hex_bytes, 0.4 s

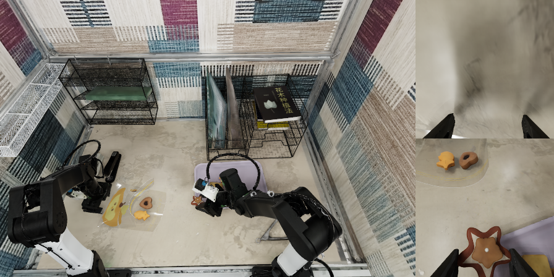R -41 845 376, -78 60 18, 28 8 96, 52. L -443 888 391, -3 100 0, 11 1 99, 70. Camera 909, -1 77 63, 100 2 0

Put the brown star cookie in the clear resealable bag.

89A63B942895867788E0F8008008008008008003DC
